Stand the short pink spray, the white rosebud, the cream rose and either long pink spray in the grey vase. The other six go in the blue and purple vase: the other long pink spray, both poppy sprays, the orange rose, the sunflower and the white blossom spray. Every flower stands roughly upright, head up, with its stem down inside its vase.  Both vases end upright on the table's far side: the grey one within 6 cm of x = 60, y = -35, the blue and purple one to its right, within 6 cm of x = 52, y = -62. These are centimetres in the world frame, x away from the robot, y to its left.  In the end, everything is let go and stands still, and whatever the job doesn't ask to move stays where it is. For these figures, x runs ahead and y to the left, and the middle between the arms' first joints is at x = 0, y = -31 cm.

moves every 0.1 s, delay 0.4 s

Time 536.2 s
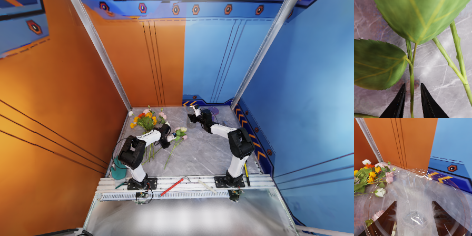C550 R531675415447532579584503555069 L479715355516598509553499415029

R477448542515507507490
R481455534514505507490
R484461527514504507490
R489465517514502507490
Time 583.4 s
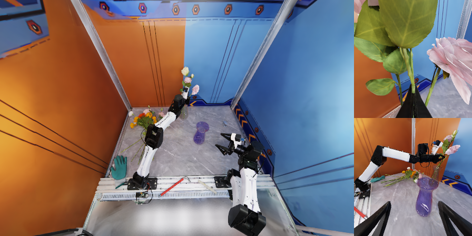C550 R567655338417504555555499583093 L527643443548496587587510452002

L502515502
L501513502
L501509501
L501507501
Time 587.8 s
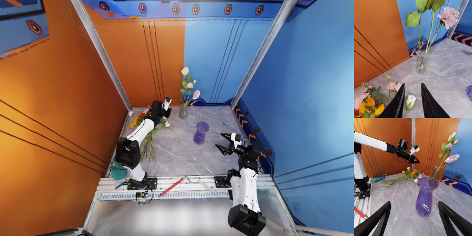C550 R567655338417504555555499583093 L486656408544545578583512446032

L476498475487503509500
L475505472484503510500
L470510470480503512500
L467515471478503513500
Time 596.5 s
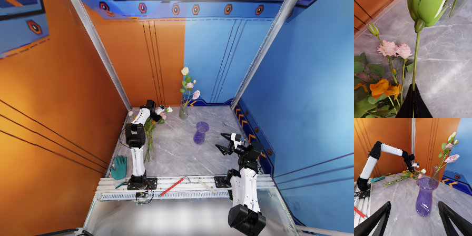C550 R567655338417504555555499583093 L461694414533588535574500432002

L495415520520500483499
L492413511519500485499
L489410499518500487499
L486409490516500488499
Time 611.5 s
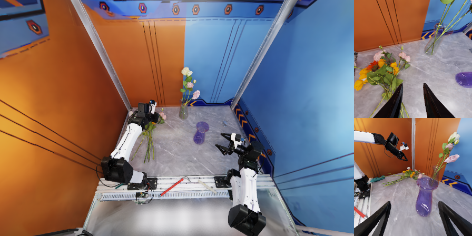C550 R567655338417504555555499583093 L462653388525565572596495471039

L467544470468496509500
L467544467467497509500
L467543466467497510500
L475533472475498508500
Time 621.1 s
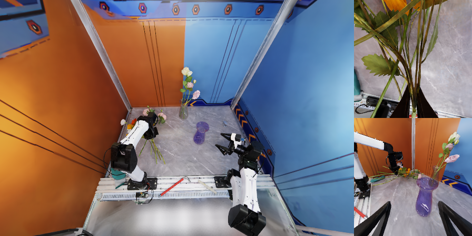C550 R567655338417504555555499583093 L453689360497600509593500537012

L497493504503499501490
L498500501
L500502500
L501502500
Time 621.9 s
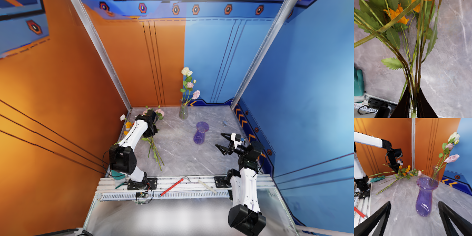C550 R567655338417504555555499583093 L451684363492598517592501538012

L502502500
L502502500
L502502500
L502502500
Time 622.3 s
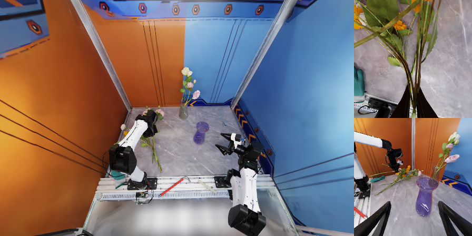C550 R567655338417504555555499583093 L451684363492598517592501538012

L501502500
L501502500
hold
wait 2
L501489499501500501490
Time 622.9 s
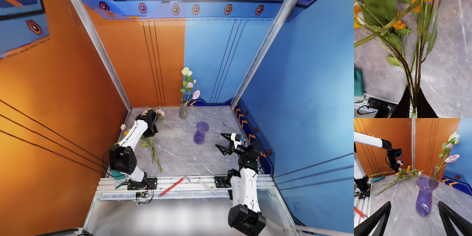C550 R567655338417504555555499583093 L451684363493598517592500538012

L502476498
L503464497503500502490
L503460494503500502490
L505462487503499504490
L505462482504498506490
L509459479507498507490
L511456478511497508490
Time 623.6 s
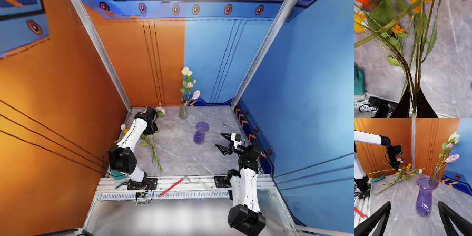C550 R567655338417504555555499583093 L453676364494598521593498537011

L511453477514496508490
L511452478516495508490
L509453479516494509490
L508454480517494509490
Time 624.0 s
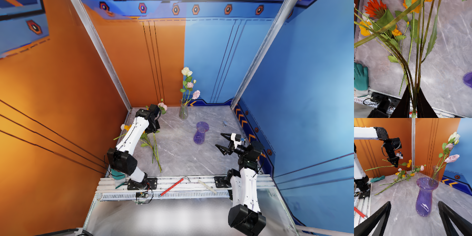C550 R567655338417504555555499583093 L459666362491596526594499535011

L499468486512493508490
L489482492508493507490
L483493496504493506490
L484496498503494505490
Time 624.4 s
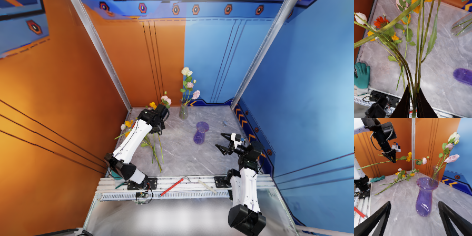C550 R567655338417504555555499583093 L468652357488591540595498533011

L486496498502496504490
L487496498502496504490
L489496498502497503490
L492497498502498502490
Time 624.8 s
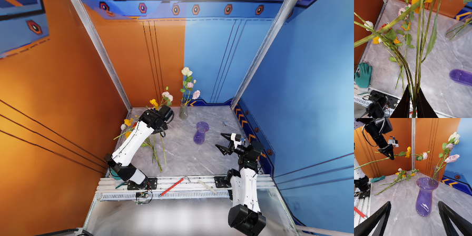C550 R567655338417504555555499583093 L470647354484587546594499534011

L495497499
L497499499
L499502500
L501503500
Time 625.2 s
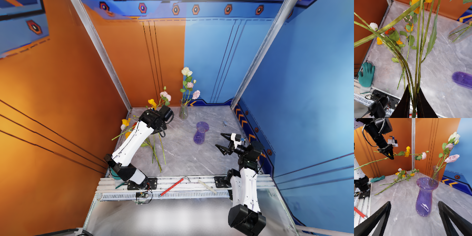C550 R567655338417504555555499583093 L468646354480586547593501537011

L502503500
L502502500
L502502500
L502501500
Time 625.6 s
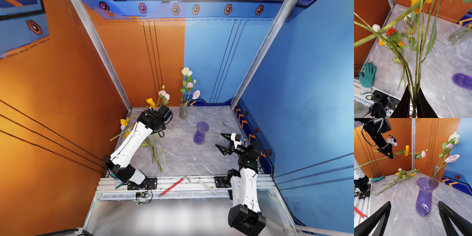C550 R567655338417504555555499583093 L467645354479585548593501538011

hold
hold
hold
hold
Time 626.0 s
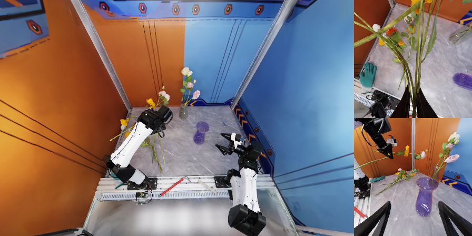C550 R567655338417504555555499583093 L467645354479586547593502538011

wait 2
R487488507494501506500
R473476514488502511500
R463467520483503515500
R465460528482508517500
R472465535481512517500
R475473538480514517500
R484480533485514514500
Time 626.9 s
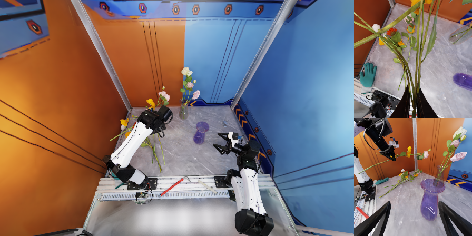C550 R560653338414504550550508586093 L467645354479586547593502538011

R483479532487513514495
R480477532489511515495
R480475527492509514500
R478476529491508515500
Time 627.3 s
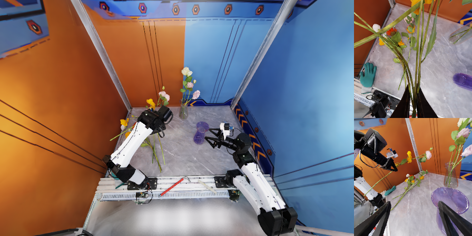C550 R546646344414504550549534581093 L467645354479586547593502538011

R477478530490508516500
R478473525494507516500
R476474526493507517492
R475474528492507518492
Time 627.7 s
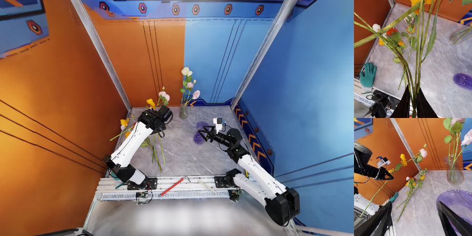C550 R538646353417506555550552569089 L467645354479586547593502538011

R477475526494506516500
R475475527493506517500
R473475527492506518500
R474475524493505517500
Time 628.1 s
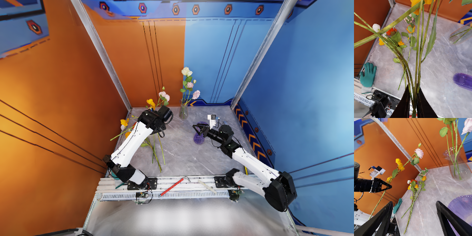C550 R529645360419506559547567558084 L467646354479586547593502538011

R473477525492505517493
R472478526490505518493
R474479524492504516500
R472481525491504517495
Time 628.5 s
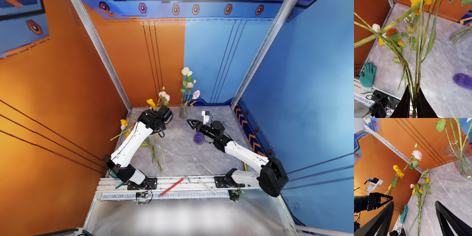C550 R520644368422505562541579546082 L467645354479586547593502538011

R471482525489504518495
R473482523491504516500
R471483524490504517500
R470484525488504517500
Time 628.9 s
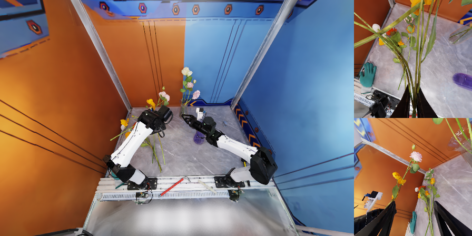C550 R510642376424504564533588534074 L467645354479586547593502538011

R472486523489503515500
R470490523488503515492
R469493524486503515492
R471495523487503513500
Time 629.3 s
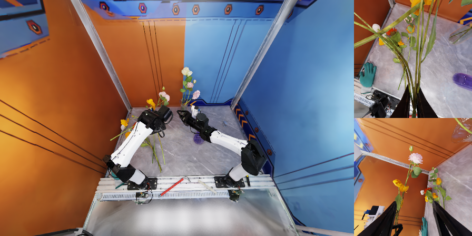C550 R501640384426502567522595521071 L467645354479586547593502538011

R467497520488503512500
R464498517489503510500
R457497517490502510500
R468499511492502507500
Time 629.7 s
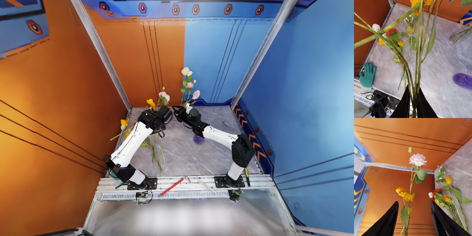C550 R492637391427500569509599509064 L467645354479586547593502538011

R470501510495502504500
R471502510497502502500
R468499511
R472502507
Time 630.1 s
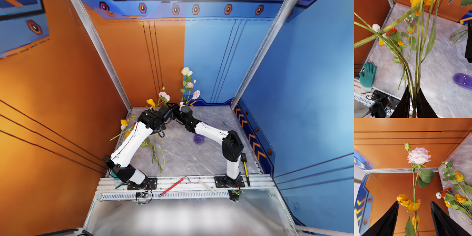C550 R480636397428500570499600498064 L467645354479586547593502538011

R478505508
R484503511
R486502512
R488503511
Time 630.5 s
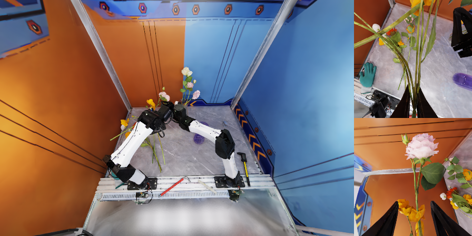C550 R471635400429501570496600495064 L467645354479586547593502538011

R490504510
R490504509
R491503509
R491503509
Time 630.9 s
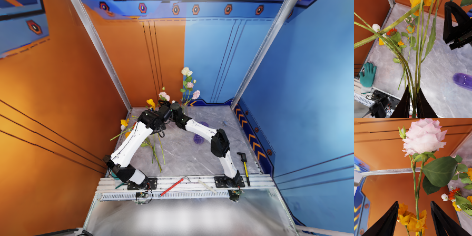C550 R466635402429501570496600495064 L467645354479586547593502538011

R492503507
R494504505
R496504503
R497503503
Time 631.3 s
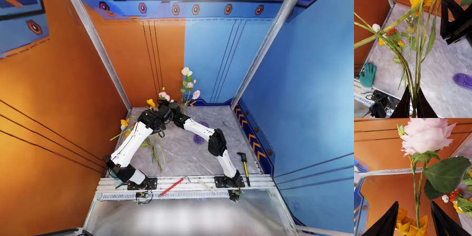C550 R463635405429501571497600495064 L467645354479586547593502538011

R497502503
R497502502
R498501501
hold
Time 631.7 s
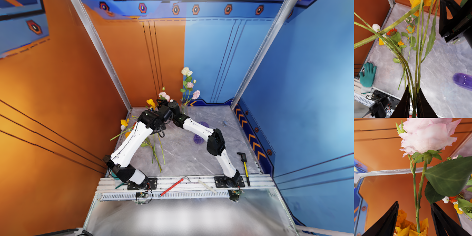C550 R463636406429502571497600494064 L467645354479586547593502538011

R500497500
R500496499
R500497499
R499497499
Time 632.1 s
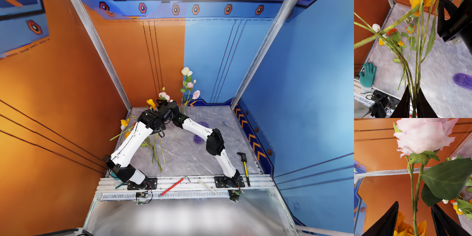C550 R462637406429502571497600494064 L467645354479586547593502538011

R500497499
R500497499
R500498500
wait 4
R500500500500500500460
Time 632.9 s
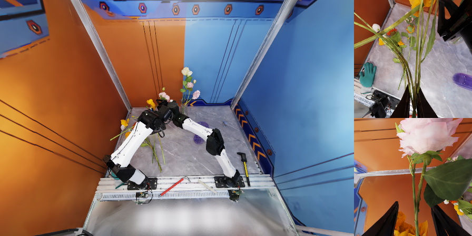C550 R462637406430501571496600495064 L467645354479586547593502538011

R500500500500500500460
R500500499500500500460
R500500500500500500476
R500500500500500500489
hold
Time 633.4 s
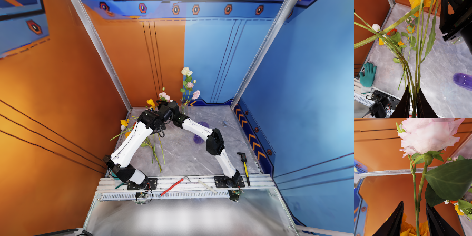C550 R462636406430501571496600495034 L467645354479586547593502538011

hold
hold
hold
hold
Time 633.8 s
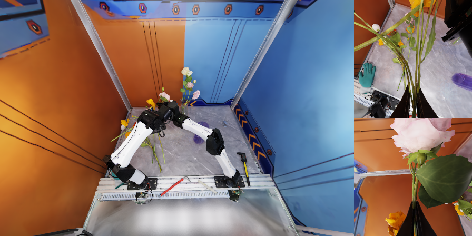C550 R462636406430501571496600495004 L467645354480585548593501538011

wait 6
R509493499502507499497 L488498491501507500490
R518486499505513499497 L477496483504514500490
R527480499507519498497 L467493479506519498490
R534469497509522498497 L463487480509522496490
R542457497510523498497 L468484490511524495490
R547455499511524497497 L472486498512525496490
R548458499510524496497 L477489505511526497490
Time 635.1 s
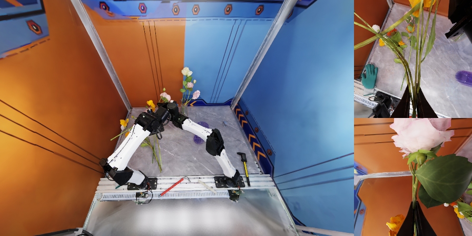C550 R463638407434502575497600495004 L463646351482586548595502532011

R550460500509524496497 L478491508511526497490
R553458501509524496497 L481491511511527496490
R553455498509523496497 L485491513512529495490
R554452497509522497497 L488491516512528494490
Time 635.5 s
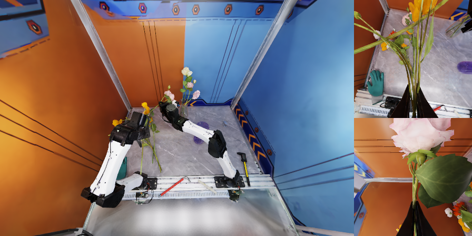C550 R468631405447496585499600504004 L448643344495583556599495516011

R555451496509522497497 L489492518512527494490
R556451495508521497497 L492493520512527494490
R556449494509520498497 L494491521513526494490
R556446492509518498497 L496490521513525493490
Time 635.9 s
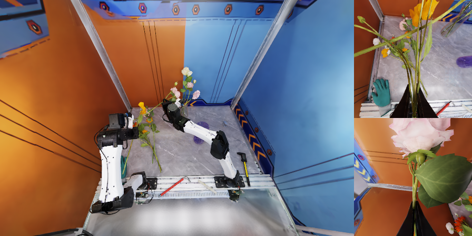C550 R477625405463492593507599511004 L436642345507580560600491501011

R556443490509516499497 L498488519513523493490
R556443489509515499497 L500489519513520493490
R555444488509513498497 L502491518512518492490
R554444487508512498497 L503492518511516491490
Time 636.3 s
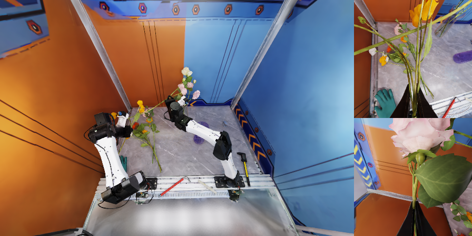C550 R488617406479489597517597515004 L428643350522576562597485484011

R553444486508511498497 L503492518510514491490
R542455487507508500497 L505492512509511493490
R541455487507507500497 L507493511509509492490
R543454486506507499497 L507492511509509492490
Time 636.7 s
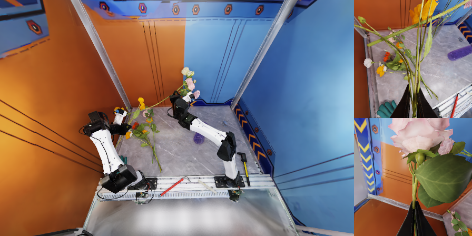C550 R500606405491483598525595518004 L425643356536569562593481467011

R535464489504505498497 L506492511508507492490
R538462488504505497497 L506494513508507492490
R542458487505505496497 L507494513509506492490
R538460487504505497497 L507493511508506494490
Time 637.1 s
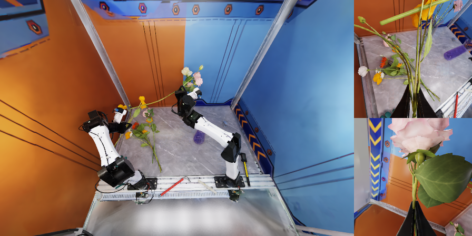C550 R509596403499478598529593521004 L425644360545565561588478459011

R542456486505505496497 L509494511508506493490
R543455486504505495497 L511497510508506492490
R539461488504504496497 L511498508507505492490
R542459486504504496497 L514499507507505491490
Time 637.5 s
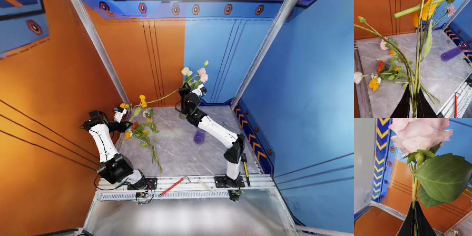C550 R516589402501475597534591523004 L425644363551561561585475454011

R542460486504503496497 L515499506506504491490
R541460486504503497497 L515498505506504491490
R534465486503503498497 L512494503506503493490
R530468485503502499497 L512491501507502494490
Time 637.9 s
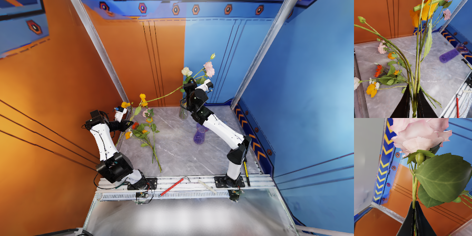C550 R523582401503473596538589524004 L426645365554556562583473451011

R528471486503502499497 L512492499506502495490
R528473486503501499497 L513493498506502494490
R525476487502501498497 L512491499507502495490
R519479488501499497497 L512490500507502495490
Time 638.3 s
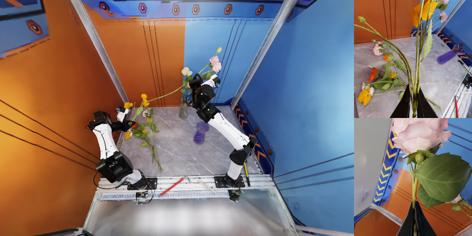C550 R530575400503471596543587525004 L428647367558553562581470449011

R515482489501498496497 L512489500507503495490
R513484490500498495497 L512488500507503495490
R513485490500498495497 L511489500507503494490
R513484489501498496497 L511489499507503494490
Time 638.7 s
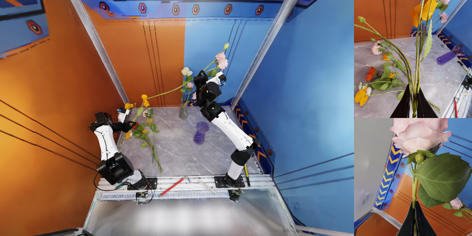C550 R536570399507469595542587526004 L430648367558552562581468451011

R511486490501499496497 L511489499507503495490
R510488490501499497498 L510488499507503496490
R508489490500499497497 L510487499507504496490
R508490490500498497497 L509488499507504496490
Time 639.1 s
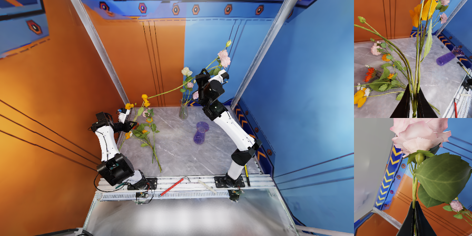C550 R538567398506468595543586526004 L430649367559551562581468451011

R508490490500498497497 L509488499507504496490
R508490491501498497497 L508490499506503497490
R508491491 L506492499505502497490
R505494494 L504495500503502498490
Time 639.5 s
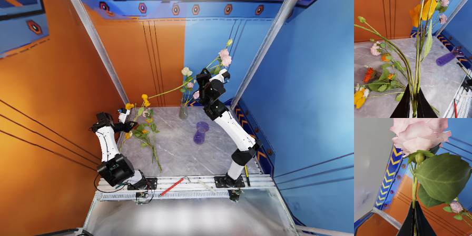C550 R539567398506468595544586526004 L431648367559551563581467451011

L501498500
R496507504
R495510507497500499498 L499502501
R495509507 L498502501
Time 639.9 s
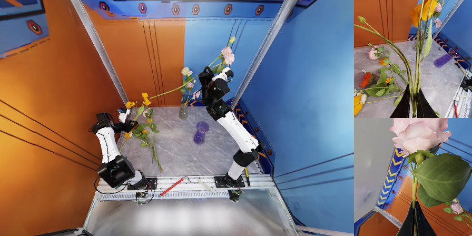C550 R541563395504466594544585528004 L433646367562546564578468447011

R496507506 L498502501
R497505505 L498502501
R497504504 L499502501
R497504504
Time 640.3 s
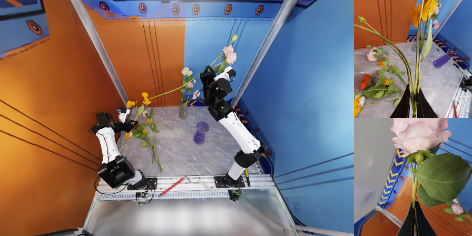C550 R542562394503466594545585529004 L434645367563544564578468446011

R499502502
hold
R502497499
R502497498
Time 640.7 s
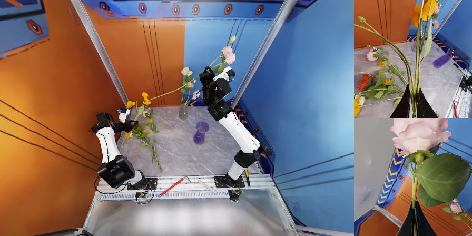C550 R541564395503467595546585528004 L433645367563544564577468446011

R502497498
R502498498
R502498499
R501498499
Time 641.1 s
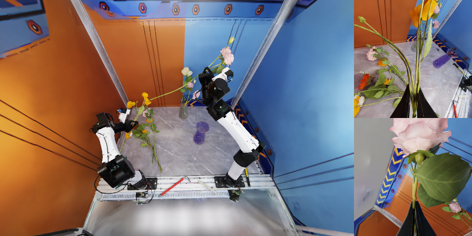C550 R540565396503468595545585527004 L433646367563544564577467446011

R501498499
R500498499
R501498499
R500498499
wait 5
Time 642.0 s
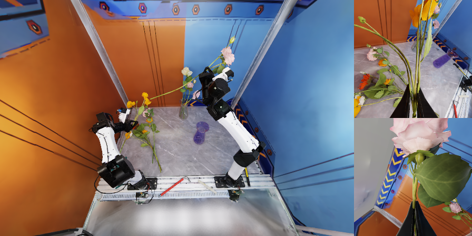C550 R541564396504468595545585527004 L433645367563544564578468446011

R513493500502500497498 L500497493
R525486500503500494498 L500495487
R526485499506500487498 L505489481503500499490
R520485495508500481498 L508484477507500498490
R509485489511498476498 L518477478514501496490
R504485489513498474498 L527475480519503493490
